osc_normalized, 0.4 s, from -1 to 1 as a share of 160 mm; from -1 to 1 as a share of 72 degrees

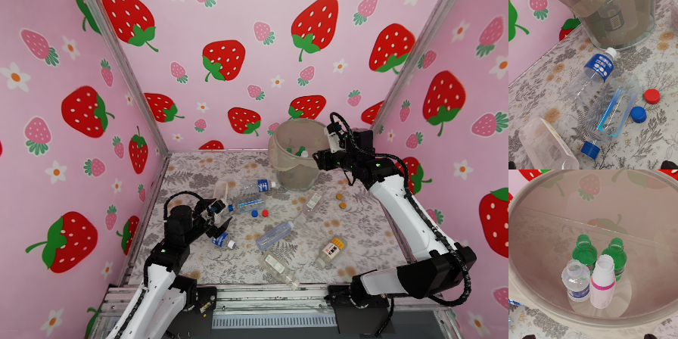R 404 -192 337, 79 25 -56, 30 -95 -1, 65. L 246 184 214, 74 -55 -39, -67 -66 -35, 86. Camera -118 62 883, 64 0 -77, -1 -100 -1

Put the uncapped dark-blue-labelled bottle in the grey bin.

[-0.047, -0.024, -0.037, 0.006, -0.008, -0.015, -0.39, 0.000, 0.000, 0.000, 0.000, 0.000, 0.000, -0.84]
